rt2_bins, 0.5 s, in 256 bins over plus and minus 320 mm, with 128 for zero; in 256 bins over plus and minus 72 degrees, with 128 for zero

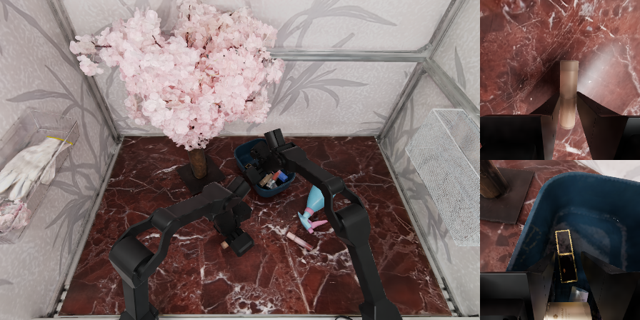R 542 -15 45, 44 42 -79, 69 -72 0, 34. L 264 75 38, -3 -17 -99, -79 -60 12, 16. Camera -113 56 874, 64 -1 -77, 0 -100 1

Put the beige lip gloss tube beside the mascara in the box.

0 124 127 138 128 128 128 164 131 129 139 129 130 143 227
